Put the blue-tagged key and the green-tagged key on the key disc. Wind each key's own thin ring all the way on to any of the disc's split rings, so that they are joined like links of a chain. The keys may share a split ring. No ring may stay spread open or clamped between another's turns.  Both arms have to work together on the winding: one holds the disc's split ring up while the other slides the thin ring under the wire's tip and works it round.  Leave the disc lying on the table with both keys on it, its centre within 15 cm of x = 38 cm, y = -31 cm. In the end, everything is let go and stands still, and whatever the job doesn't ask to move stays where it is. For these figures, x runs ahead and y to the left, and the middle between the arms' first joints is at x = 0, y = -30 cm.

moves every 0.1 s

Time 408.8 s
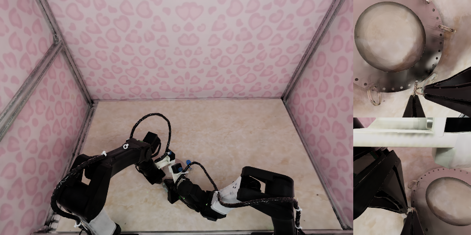C550 R486711337432542560573533560001 L479716336529595488561473426002

L498501500
L498501500
L498501500
L498501500
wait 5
L498499500
L497499500
L497498500
L497498499
L497497499
L496497498
L496496498
L496496498
L496496498
L496496498
L496496498
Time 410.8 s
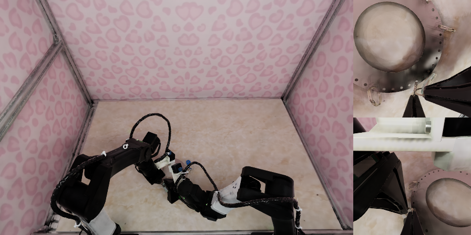C550 R486710337432541560573534560001 L479716336529595488561472425002

L496497498
R501502500 L497498498
R502503500 L498499498
R502504500 L498499498
R502504500 L498500498
R502504500500501500499 L498499498
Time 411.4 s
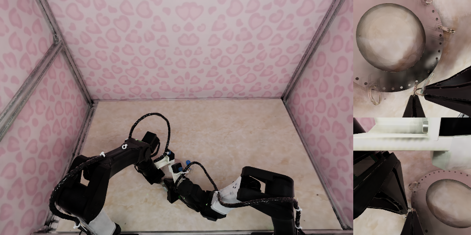C550 R485710337431540560572534560001 L478715336529595489561473425002

R503504500501503502499 L498499498
R503505500502504503499 L498498498
R503507500502505504499 L498498498
R504508500503506505499 L498498499
R506511500503506504499 L499498501
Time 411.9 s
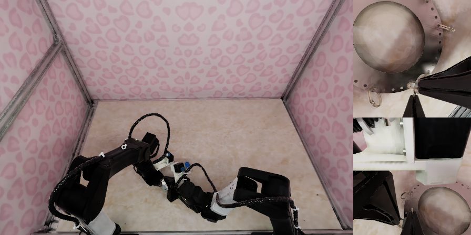C550 R487709340434533567575536556001 L476715332526595482561469427002

R503513494 L502498509504500499500
R495508488499496502499 L507498519509500497500
R490503486498494502499 L509498524511499497500
R489505484498492502499 L509498524511499496500
R489506484497492501499 L509498524511499497500
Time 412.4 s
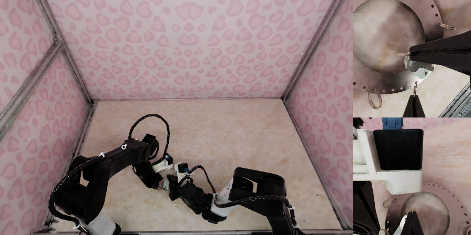C550 R489710342437530572577536552001 L476715330525595480561468428002

R490507485497492500499 L508498522510499497500
R492507487497493499499 L506498518508499498500
R493506488498494499499 L505498514506499498500
R495506491499496499499 L504498510505500499500
R498505495 L502498507503500499500
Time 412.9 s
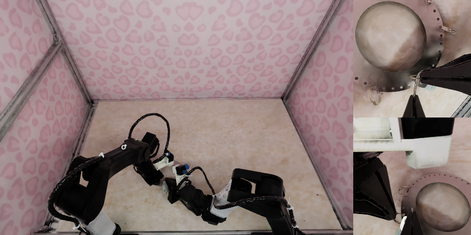C550 R487711338433532567574538556001 L477715334527595487561472426002

R500502499 L501498504
L501499502
R500498501
R500498501
R500498501
R500498501
R500498501
R500498501
hold
R500498501
R500498501
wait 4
R501498499499500501499
R502497498
R502497497496498503499 L500501500
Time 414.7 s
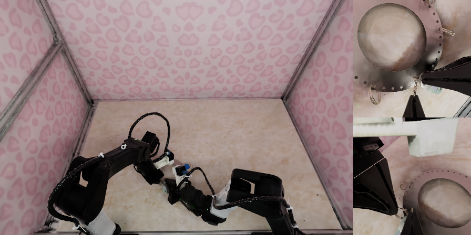C550 R487712338433532567574538556001 L477715335528595488561473426002

R502496496492497505499 L501502501
R500495496489496507499 L502502502
R498495496488495508499 L503503503
R498498497487495507499 L502504503
R498501498487495506499 L502506502
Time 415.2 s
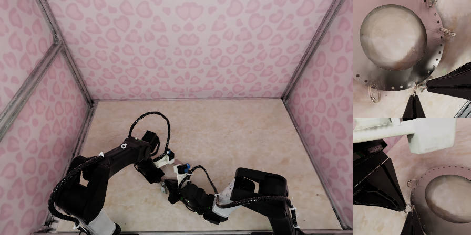C550 R486710337428533561568549554001 L478714336528595488561473425002

R498502498489495505499 L502506501
R498501499491496504499 L502506501
R499500499494496503499 L502505501
R499499500496497501499 L501504501
R500499500497498501499 L501504501
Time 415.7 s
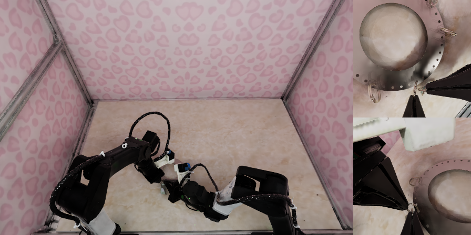C550 R486711337425534557565556552001 L478715337528595488561473426002

L501504500
L501504500
L501502500
hold
hold
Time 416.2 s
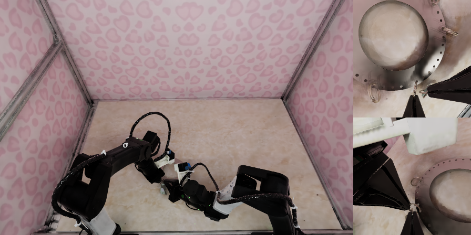C550 R486711337424535555564557551001 L478716337528595488561473426002

hold
hold
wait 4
L501500499
L501500498
L501500498
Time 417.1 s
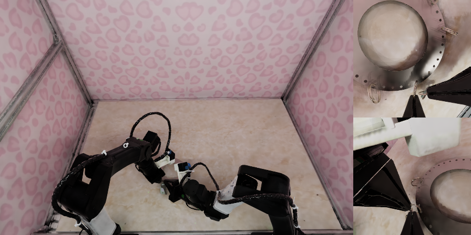C550 R486711337424535555564557551001 L478716337528595488561473426002

L501500498
L501500498
L501500497
L500500497
L500500497
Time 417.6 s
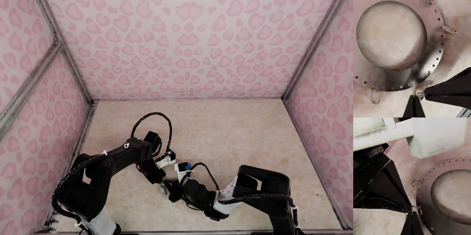C550 R486711337424535555564557551001 L479716336528595487561472426002

L500500497
L500499496
L499500496
L499500496
L499500496
L498500496
L498500496
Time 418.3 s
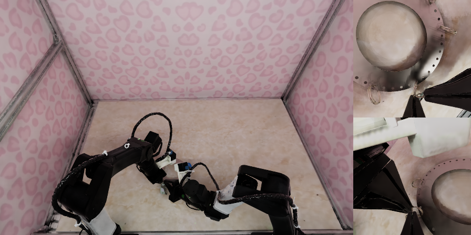C550 R486711337424535555564557551001 L479716336528595488561473426002

L498499496
L499499497
L499498498
L499499498
L499499498
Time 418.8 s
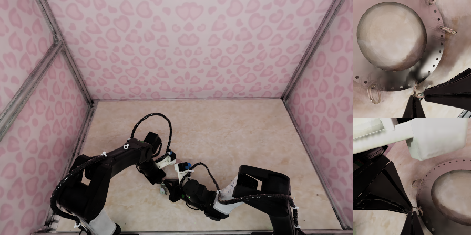C550 R486711337424535555564558551001 L479716336528595489561473426002

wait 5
L499500498
L499500497
L498499497
L498499496
L497500496
L497500495
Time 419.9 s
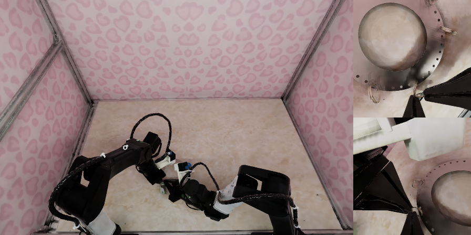C550 R486710337424534555563558552001 L479715336528596490561474425002

L498500495
R501502501 L498501496
R501502501 L498501496
R501502501 L498501496
R501502501 L498501496
R501502501 L499501497
R501502501 L499500497
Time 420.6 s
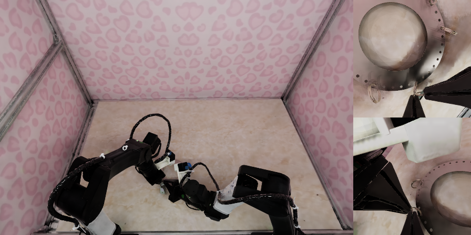C550 R486711337424535555563558552001 L478715335527596489562474426002

R501502501 L500500498
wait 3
L501499500
L501499499
L500498499
L500498498
L500497498
L499497497
L499497497
L500497497
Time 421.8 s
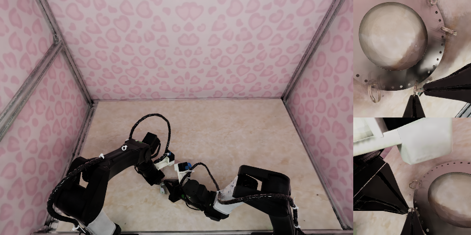C550 R486711337424535555563558551001 L478715335527596489562474426002

L500498497
L500498497
L500498497
L500499497
L500499497
R500502500 L500500497
R500502500 L500500497
R500502500 L500500498
R501502500 L500500498
R501502500 L501500498
R501502501 L501500498
R501502501
R501502501
R501502501 L500499498
R501502501 L499498498
R501502501 L498498497
R501502501 L498497497
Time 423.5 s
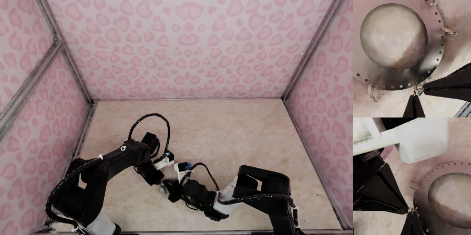C550 R485710336423534555563558552001 L477714335528596489562474426002

R501502501 L497497497
R501503501 L497497497
R502503501 L498497497
R503504501 L499498498
R503504501 L499498498
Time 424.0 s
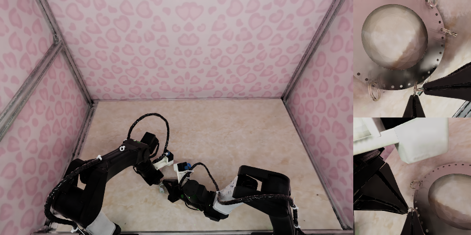C550 R485710336423533555562558552001 L477714334528596489562474426002

R503504501 L499498498
R503504502 L499498498
R503504502 L500498498
R504505502 L500499498
R504505502
R504505502
R504505502499504496499
R505505502499506494499
R505505502499509492499
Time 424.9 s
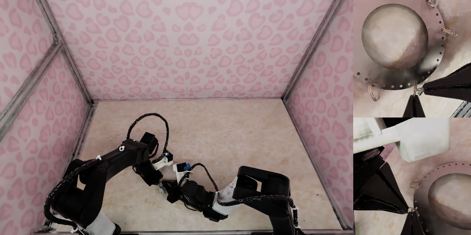C550 R484710336424534555563558551001 L476714334527596488562473426002

R507505504499511491499 L501499500
R508505505499512491499 L502498501
R509505505498513491499 L503498501
R510505505498513490499 L503498501
R510505505498513490499 L503498501
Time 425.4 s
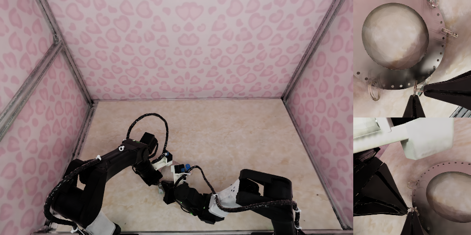C550 R483710335433540563573554543001 L476714334527596488562473427002

R511506505498513490499 L503498501
R511506505499513490499 L503498501
R512506505499510492499 L503498500
R512506506499507493499 L504498500
R512506506499505495499 L504498500
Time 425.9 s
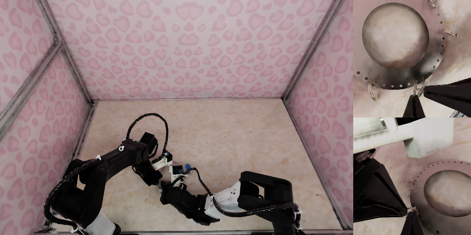C550 R483709335441544568579550536001 L476714334527596488563473427002

R512506505500504495499 L504498500
R512506506500504495499 L504498500
R512506506500504495499 L504498500
R512506506500504495499 L504498500
R512506505500504495499 L504498500
R512506505500503495499 L502498501
R512506505500503495499 L501498502
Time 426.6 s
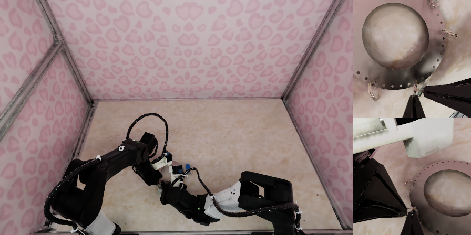C550 R483709335442544568579550535001 L476714334527596488562473427002

R512506506500503496499 L500498502
R512506505500503496499 L499498502
R512506505500503496499 L498497503
R512506505500503496499 L498497503
R512506505500503495499 L498498503
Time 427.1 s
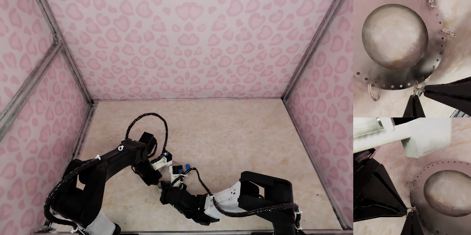C550 R483709335442544568579550535001 L476714334528595488561473426002

R512506505500503495499 L498498503
R513506505500503495499 L498498503
R513506505500503495499 L498498503
R513506505500503495499 L498498503
R513506505500503495499 L498498503
R513506505500503495499 L499498503
R513506505500503495499 L499498502
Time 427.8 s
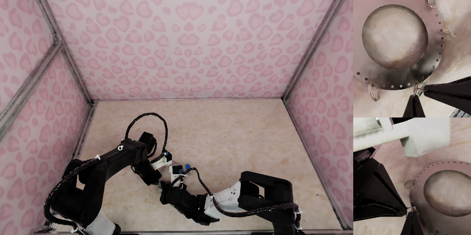C550 R483709335442544568579550535001 L475714334528595488561472426002

R513506505500503495499 L499499502
R512506505500503495499 L499499502
R511505505500503496499 L500500503
R511505505500503496499 L500500502
R511505505500503496499 L500501502
R511505505500503496499 L500500502
R510506505498504498499 L500503503505498496500
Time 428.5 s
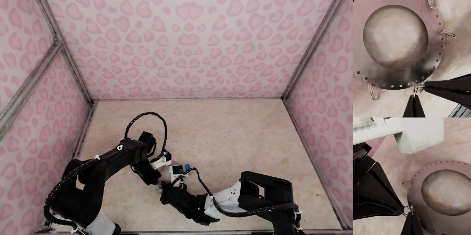C550 R483710335442545569580549535001 L475713334529595488561472426002

R509507506496505499499 L500505504508496492500
R509509506495506499499 L501508505511494488500
R508509506494506500499 L502509505511493486500
R508510507493506500499 L503510506511492485500
R507510507493506501499 L503511507512492485500
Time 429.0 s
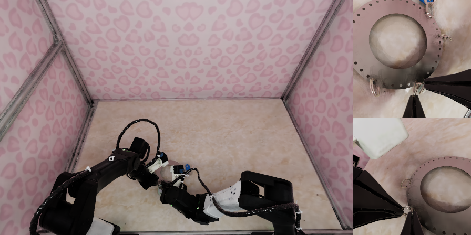C550 R484711335444547568580553529001 L475715334542591501562473426002

R506510508493507501499 L503511509512492484500
R505510508493507502499 L503511510513492484500
R504509509493507503499 L503511511513492484500
R503509509493506503499 L503510512514491485500
R501508509493506504499 L503509514514491485500
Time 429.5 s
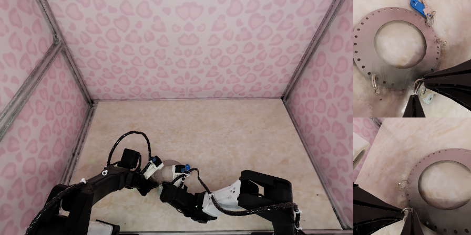C550 R484713336447552567580557520001 L476719334557581516563470428002

R501507509494506504499 L503507515515491485500
R499505508494506505499 L503507515515491484500
R499504508494506505499 L503505515516491484500
R498501508496505505499 L502502515513493488500
R498499507497504504499 L501499515511495492500
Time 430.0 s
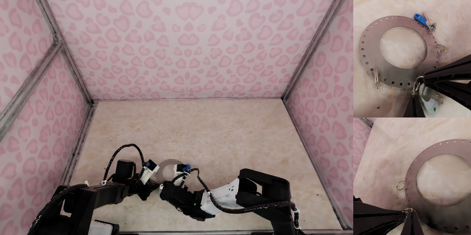C550 R485715337450555567580560511001 L477722335567568529563467430002

R497499505499502504499 L500499512508497496500
R496499503499501503499 L499499510506497497500
R496499503 L499499509506497498500
R496499502 L499499509506497498500
R496499502 L499499509505498499500
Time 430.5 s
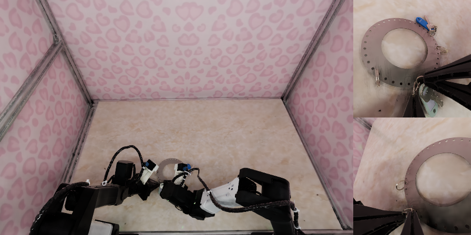C550 R485715338451555567579561508001 L477722336569565532564467430002

R496498501 L499499508505499499500
R496498500 L499499507504499500500
R496497499 L499499505504499501500
R496497498 L499499504
R496497498 L499499504
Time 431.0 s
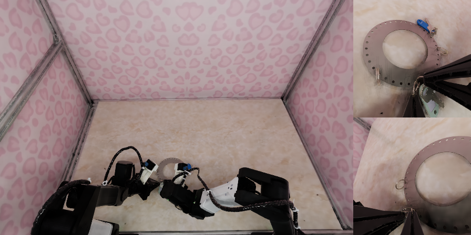C550 R485716339451555567579561508001 L477722337569564534564468430002

R496497498 L499499504
R496497498 L499499504
R496497498 L499499504
R496497498 L498499504
R497497498 L498499504
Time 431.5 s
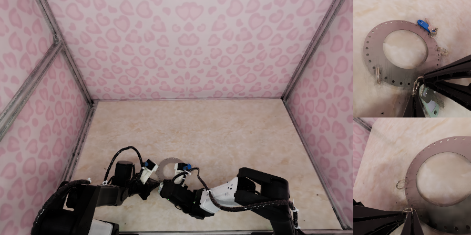C550 R485715339451555568579561508001 L477722337569564534564469430002

R497498498 L499499503
R498498498 L499499503
R498498498 L499498503
R498499498 L499498502
R498499498 L500498502
R498499498
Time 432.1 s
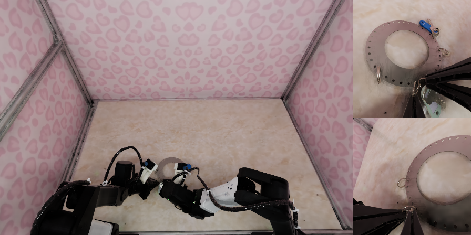C550 R485715339450554568578562508001 L477722338568564536565470430002

hold
hold
hold
L501499500499500499514
L501499500499500499512
L501498500496503500508
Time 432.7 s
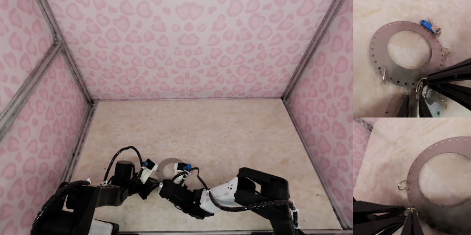C550 R485715339450554567578562508001 L477722338567565536566470431014

R500500500 L501498500493506501500
L501497500491508503500
L502500495489510503500
R500501500 L501504490485510507500
L500505487482510511500
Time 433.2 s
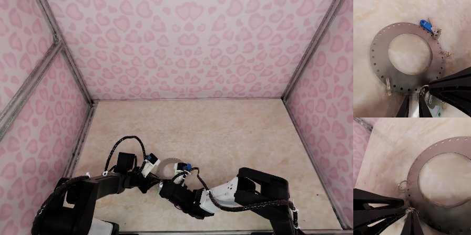C550 R485715339450554567578562508001 L477720341565572525562469428014

L500505488481510515500
L499506486481511517500
L497509483479510519500
R499501500 L495510481478510520500
L494509482478510520500
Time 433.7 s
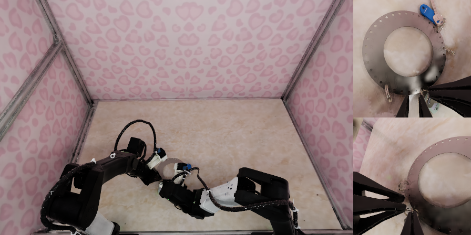C550 R484715339450554567578562508001 L478718342551586505561469427014

R500502500 L494508483479509520500
R500502500 L493507482479509520500
R500503500 L493506482479509520500
R500503501 L493505483478509521500
R500502501 L493504483478509521500
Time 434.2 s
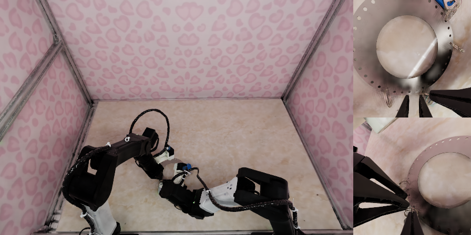C550 R484716339450555567578562508001 L478718343529595485560470426014

L492504482478509521500
R500500500 L491503481478509521500
L490502480477509521500
L490501481477509522500
L490500480481506516500
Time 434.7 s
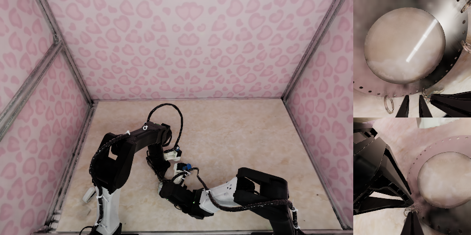C550 R484716339450555567578562508001 L479719344505594466559470425014

L489500479485504511500
L488498479489501507500
L491499483491501505500
L494500486492501504500
L495500487492500503500
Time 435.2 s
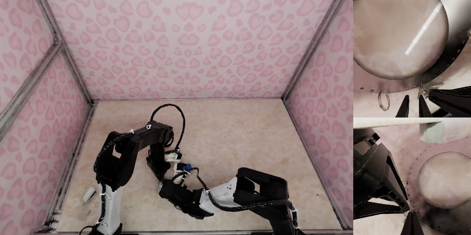C550 R484716339450555567578562508001 L477718341498592461559469426014

L496501489493500503500
L498501492495500502500
L499501495
L501499499
hold
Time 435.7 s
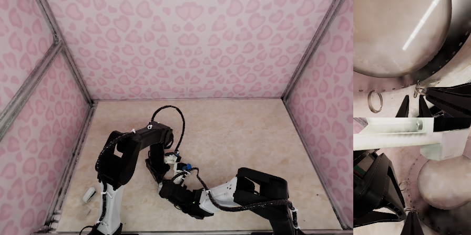C550 R484716339450554567578562508001 L476718338496590456560467427014

hold
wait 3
R500502500 L502501500
R500503500 L502502499
R500503500 L503502499
R501504500 L503503499
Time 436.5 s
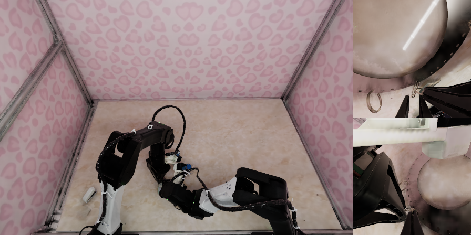C550 R484716339449554567578562509001 L477718338495590456560467427014

R501503499 L503503500
R501503499 L502502500
R501503499 L501502501
R502503500 L501502501
R502503500 L501502501
R502502500 L501501501
R501502499
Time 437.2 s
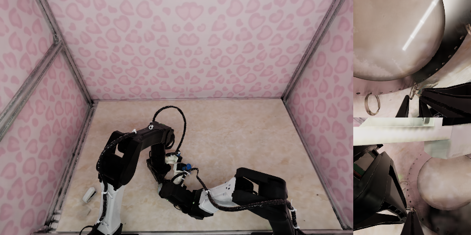C550 R484716339449554567578562509001 L477719338496590456560467427014

R501502500
R502502500
hold
hold
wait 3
L499500499500500500495
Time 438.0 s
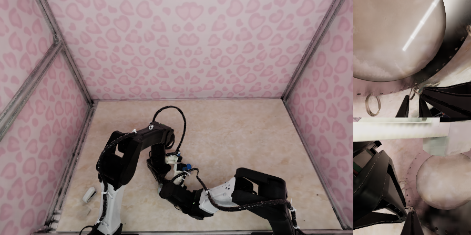C550 R484717339450554567578562508001 L477719338496590456560467427013

L499500500500500500495
L500500500500500500494
L500499500500500500495
L500499500500500500495
hold
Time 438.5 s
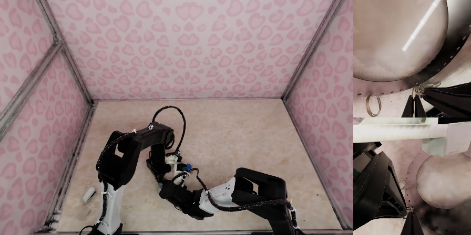C550 R484717339450554567578562509001 L477719339496590456560467427004

hold
hold
L500499499500501499505
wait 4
L500500499504498494500
L499500499508496489500
R500499500 L500501499512493484500
L502501500512492482500
R502500502 L503501501513491481500
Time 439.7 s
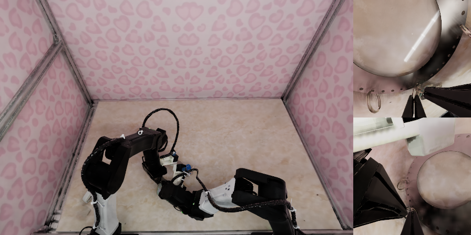C550 R483716338448554567577563509001 L476720337511594469560468426003

R503500503 L504501502513492481500
R503501503 L504501503513492480500
R504501503 L505500503513492480500
R504501503 L505501504513492480500
R505502503 L505501504514492481500
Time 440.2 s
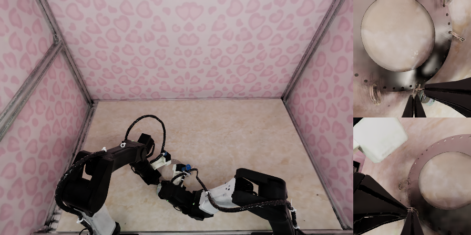C550 R483716338447553566576564510001 L476721337536593488560467427003

R505502503 L505500504514492481500
R505502504 L505500505514492480500
R505503504500501497499 L505500505513491480500
R505503504500502497499 L505500505513491480500
R506503504500502497499 L504500505514491481500
